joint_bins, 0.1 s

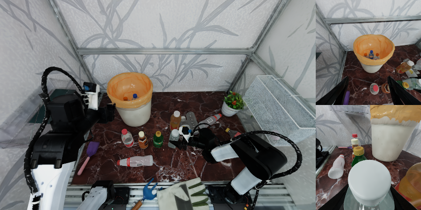R joints 29 100 22 65 -41 -8, 274 -31 116, 34 93 -16, 94 -34 0, 60. L joints 0 55 79 -49 6 2, 286 282 394, 90 -9 -43, -11 -99 0, 80. Camera -49 59 795, 64 0 -77, -1 -100 0

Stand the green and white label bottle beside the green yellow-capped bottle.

128 135 127 137 128 128 53 128 128 128 128 128 128 226
